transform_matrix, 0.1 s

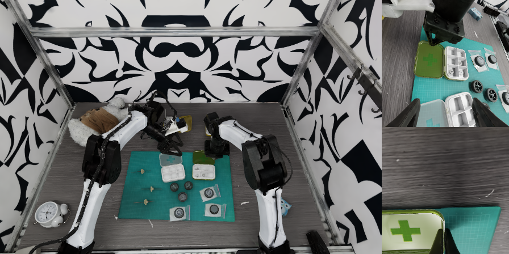R 405 -164 22, 6 -1 -100, -6 -100 0, 1. L 406 -9 92, -28 -75 -60, -93 5 37, 65. Camera -109 -33 892, 62 -3 -79, -2 -100 2
right matrix: 0.996 -0.063 0.061 0.405 -0.062 -0.998 -0.008 -0.164 0.061 0.004 -0.998 0.022; gripper: 0.001
left matrix: 0.252 -0.926 -0.281 0.406 -0.657 0.050 -0.752 -0.009 0.711 0.374 -0.596 0.092; gripper: 0.065

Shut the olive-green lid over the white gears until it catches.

right matrix: 0.980 -0.066 0.186 0.405 -0.064 -0.998 -0.013 -0.162 0.186 0.001 -0.982 0.029; gripper: 0.000
left matrix: 0.251 -0.926 -0.280 0.406 -0.658 0.049 -0.751 -0.009 0.710 0.373 -0.597 0.092
